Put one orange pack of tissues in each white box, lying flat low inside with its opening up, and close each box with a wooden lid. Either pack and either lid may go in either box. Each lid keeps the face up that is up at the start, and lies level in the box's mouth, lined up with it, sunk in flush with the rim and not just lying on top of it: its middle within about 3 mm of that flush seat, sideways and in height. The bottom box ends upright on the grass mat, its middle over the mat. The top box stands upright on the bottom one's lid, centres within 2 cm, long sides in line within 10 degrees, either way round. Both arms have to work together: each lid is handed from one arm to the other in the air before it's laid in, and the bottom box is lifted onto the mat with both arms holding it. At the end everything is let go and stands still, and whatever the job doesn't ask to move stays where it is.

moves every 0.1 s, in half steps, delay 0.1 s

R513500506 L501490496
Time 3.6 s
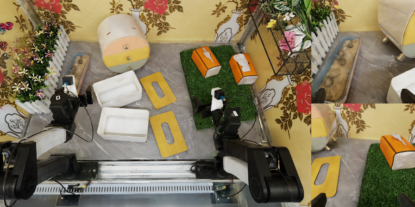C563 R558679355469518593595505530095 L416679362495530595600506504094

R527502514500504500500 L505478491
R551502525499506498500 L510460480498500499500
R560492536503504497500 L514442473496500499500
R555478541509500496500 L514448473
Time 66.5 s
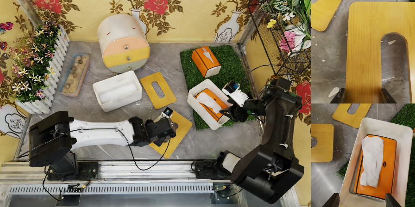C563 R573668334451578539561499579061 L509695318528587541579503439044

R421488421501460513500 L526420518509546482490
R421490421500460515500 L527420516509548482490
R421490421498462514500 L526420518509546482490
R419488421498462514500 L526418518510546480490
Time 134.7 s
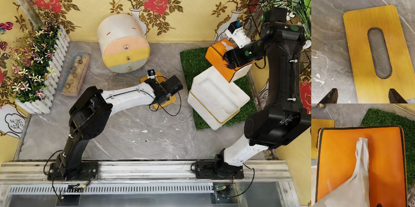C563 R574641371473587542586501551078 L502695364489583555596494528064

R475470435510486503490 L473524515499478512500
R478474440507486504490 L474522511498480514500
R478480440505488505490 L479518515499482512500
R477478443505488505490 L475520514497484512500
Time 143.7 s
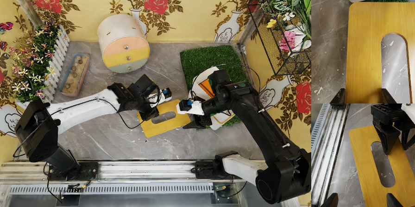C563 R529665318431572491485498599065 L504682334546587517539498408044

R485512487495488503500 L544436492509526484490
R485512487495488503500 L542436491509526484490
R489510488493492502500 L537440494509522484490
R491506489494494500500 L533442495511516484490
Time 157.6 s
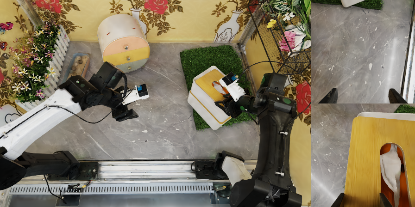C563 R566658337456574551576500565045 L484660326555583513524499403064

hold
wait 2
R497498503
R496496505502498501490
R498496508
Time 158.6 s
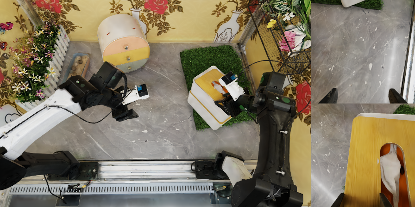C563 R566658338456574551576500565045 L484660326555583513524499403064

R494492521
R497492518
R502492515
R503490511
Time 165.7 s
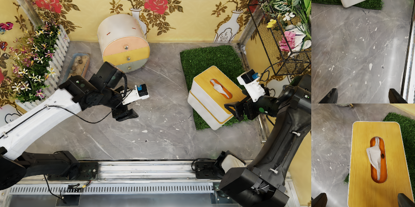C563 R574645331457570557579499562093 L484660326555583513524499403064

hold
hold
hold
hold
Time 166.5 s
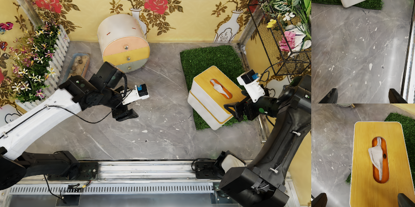C563 R573645331456570556578500562093 L484660326555583513524499403064

hold
hold
hold
hold
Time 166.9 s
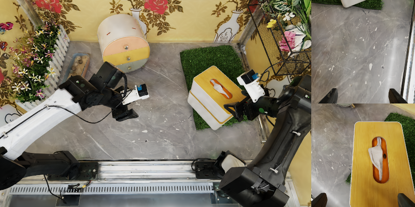C563 R574645331456570556578500562093 L484660326555583513524499403064

hold
hold
hold
hold
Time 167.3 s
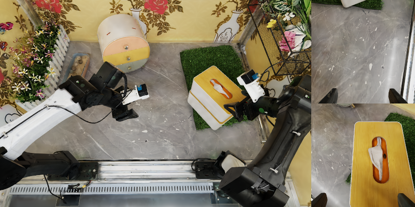C563 R574645331456570556578500562093 L484660326555583513524499403064

done
